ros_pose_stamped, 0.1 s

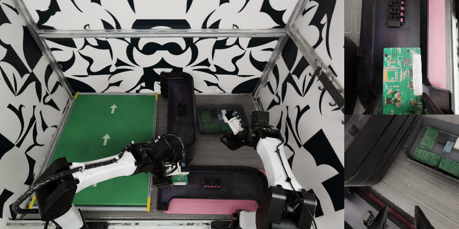R 332 -285 175, 48 40 -78, 50 -86 -14, 36. L 182 -46 97, -4 -47 -88, -100 -2 5, 47. Camera -104 -43 911, 61 -1 -79, -1 -100 1
right_pose: {position: {x: 0.3318, y: -0.2849, z: 0.1753}, orientation: {x: -0.918, y: -0.223, z: -0.295, w: 0.146}}
right_gripper: {position: 0.0358}
left_pose: {position: {x: 0.1822, y: -0.0460, z: 0.0966}, orientation: {x: 0.696, y: -0.677, z: 0.155, w: 0.185}}
left_gripper: {position: 0.0466}

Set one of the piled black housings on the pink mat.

right_pose: {position: {x: 0.3547, y: -0.2897, z: 0.1976}, orientation: {x: -0.918, y: -0.177, z: -0.335, w: 0.116}}
right_gripper: {position: 0.0364}
left_pose: {position: {x: 0.1845, y: -0.0776, z: 0.0946}, orientation: {x: 0.682, y: -0.685, z: 0.181, w: 0.181}}
left_gripper: {position: 0.0395}
